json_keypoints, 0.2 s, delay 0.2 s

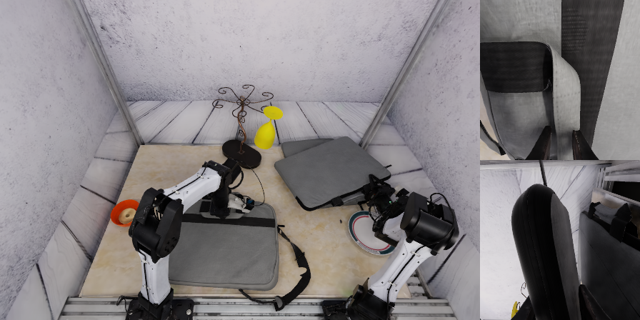R 439 -465 119, 99 12 -2, -3 4 -100, 35. L 308 122 81, -1 -4 -100, -100 6 1, 18. Camera -128 63 876, 66 0 -75, 0 -100 1
{"right": {"points": [320.3, -479.0, 121.5, 440.2, -465.8, 146.2, 438.6, -463.5, 91.3]}, "left": {"points": [309.8, 126.6, 200.7, 289.2, 122.9, 81.1, 327.0, 120.5, 80.6]}}

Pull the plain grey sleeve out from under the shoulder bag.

{"right": {"points": [324.2, -486.3, 122.9, 442.4, -465.8, 132.3, 442.3, -465.4, 112.2]}, "left": {"points": [309.3, 126.2, 195.0, 295.3, 122.6, 75.2, 320.0, 120.9, 74.9]}}
